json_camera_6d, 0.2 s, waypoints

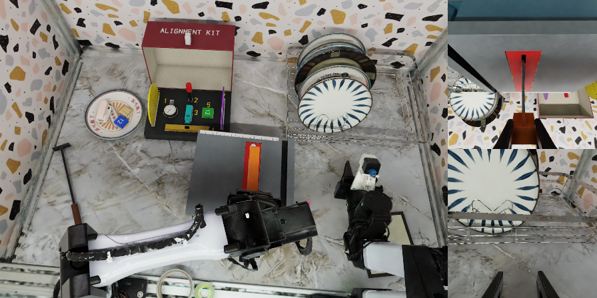R 349 47 864, 16 -76 63, 99 13 -10, 34. L 61 101 706, 6 -24 97, -99 -10 4, 22. Camera 887, 1 -43 -90
{"right": {"position": [0.349, 0.047, 0.864], "rotation": [0.005, -0.641, -0.767, 0.987, 0.127, -0.100], "gripper": 0.034}, "left": {"position": [0.061, 0.101, 0.706], "rotation": [-0.087, 0.966, 0.245, -0.994, -0.100, 0.038], "gripper": 0.022}}

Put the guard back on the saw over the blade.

{"right": {"position": [0.349, 0.046, 0.864], "rotation": [0.003, -0.642, -0.766, 0.987, 0.126, -0.102], "gripper": 0.035}, "left": {"position": [0.064, 0.105, 0.717], "rotation": [-0.106, 0.966, 0.235, -0.994, -0.112, 0.013], "gripper": 0.000}}
